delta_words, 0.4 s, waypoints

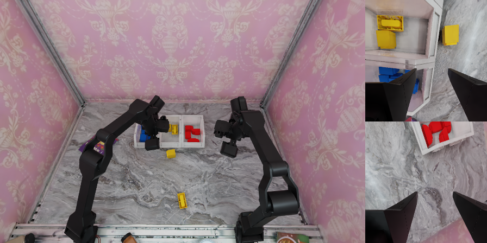R 204 698 468, -8 94 32, 34 -28 90, 59. L -129 779 522, 13 99 7, 10 6 -99, 52. Camera 880, 0 78 63, 100 0 0

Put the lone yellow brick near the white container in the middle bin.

R right 0 tipaway 0 L right 72 down 4 near 38 tipaway 3 ccw 6 open 1
